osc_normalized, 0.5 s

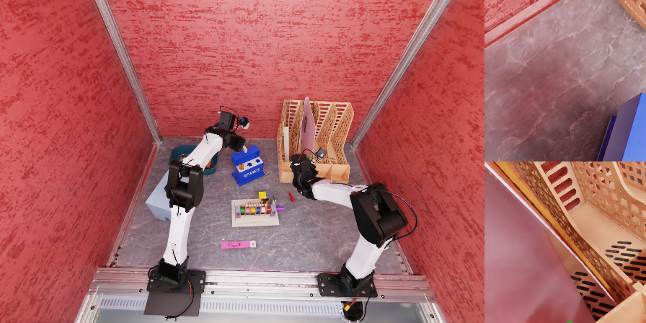R 469 -208 153, 86 -37 -34, -49 -79 -37, 19. L 556 92 160, 53 -42 -73, -61 -79 1, 9. Camera -135 86 872, 63 0 -77, 2 -100 2

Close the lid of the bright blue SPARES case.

[0.001, 0.004, -0.002, 0.003, -0.001, 0.004, -0.35, -0.205, -0.094, 0.008, 0.041, 0.080, 0.024, 0.81]
